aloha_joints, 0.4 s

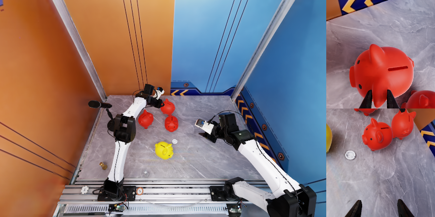R joints 15 63 53 -37 -18 -47, 287 -174 197, 55 46 -70, 82 -45 35, 48. L joints -16 142 129 -41 31 7, 568 63 109, 38 -60 -70, -61 -73 30, 20. Camera -120 51 868, 65 0 -76, 0 -100 0
[-0.278, 2.478, 2.251, -0.708, 0.538, 0.128, 0.21, 0.261, 1.108, 0.924, -0.654, -0.316, -0.825, 0.50]

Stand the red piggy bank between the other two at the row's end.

[-0.278, 2.424, 2.273, -0.778, 0.543, 0.136, 0.00, 0.261, 1.108, 0.924, -0.654, -0.316, -0.825, 0.51]
